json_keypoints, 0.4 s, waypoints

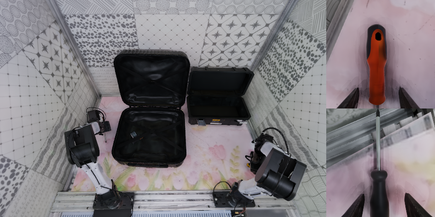R 151 -478 24, -14 -27 -95, -93 36 3, 56. L 426 457 21, 49 16 -86, 33 -95 1, 54. Camera -104 58 895, 62 -1 -78, -1 -100 0
{"right": {"points": [167.6, -444.8, 138.5, 186.2, -491.4, 23.0, 115.1, -463.8, 25.6]}, "left": {"points": [366.8, 437.4, 124.0, 437.9, 421.9, 21.6, 413.6, 492.1, 21.1]}}

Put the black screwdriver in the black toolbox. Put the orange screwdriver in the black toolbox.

{"right": {"points": [169.5, -450.9, 125.5, 193.8, -498.7, 11.7, 122.8, -473.0, 10.9]}, "left": {"points": [380.1, 443.1, 121.7, 456.0, 430.1, 22.2, 430.7, 500.8, 22.1]}}
